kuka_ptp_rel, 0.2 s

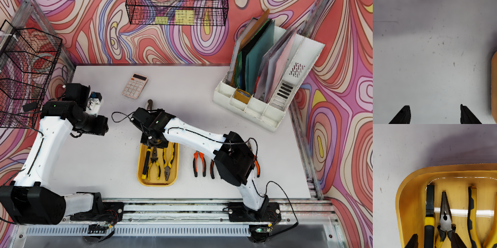R joints 58 119 100 -54 2 65, 256 93 94, 20 24 -95, -11 -96 -26, 33. L joints -2 76 73 -70 2 6, 275 287 178, 28 -5 -96, -13 -99 1, 50. Camera -110 -45 933, 47 0 -88, 0 -100 0

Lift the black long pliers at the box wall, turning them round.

R: PTP_REL {A1 -0.05, A2 0.53, A3 0.63, A4 -0.07, A5 -0.04, A6 -0.28}
R: GRIP(33.9)
L: PTP_REL {A1 0.57, A2 0.30, A3 0.33, A4 -0.24, A5 0.36, A6 0.93}
L: GRIP(50.0)
